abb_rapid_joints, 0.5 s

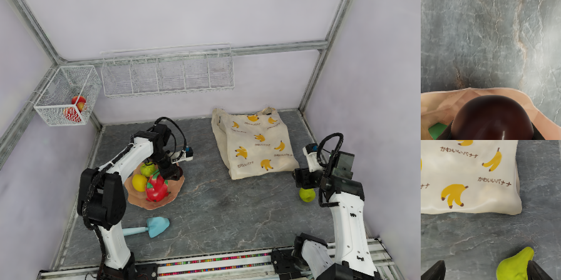R joints -25 52 44 -43 -20 -22, 256 -359 166, 67 6 -74, 8 -100 -2, 74. L joints -20 110 89 -63 14 51, 349 136 95, 1 -27 -96, -95 -31 8, 53. Camera -121 3 873, 63 -3 -78, -9 -100 -3
T_ROB_R: MoveAbsJ [-24.9,52.3,43.9,-42.8,-20.0,-22.0], vmax, fine, tool0;
T_ROB_R: g_MoveTo 74.3;
T_ROB_L: MoveAbsJ [-19.7,109.6,88.6,-62.5,14.3,51.3], vmax, fine, tool0;
T_ROB_L: g_MoveTo 53.2;

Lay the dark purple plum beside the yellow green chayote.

T_ROB_R: MoveAbsJ [-2.0,71.2,65.5,-63.1,-32.2,-10.9], vmax, fine, tool0;
T_ROB_R: g_MoveTo 78.9;
T_ROB_L: MoveAbsJ [-30.1,86.3,57.6,-15.9,21.3,31.4], vmax, fine, tool0;
T_ROB_L: g_MoveTo 47.0;
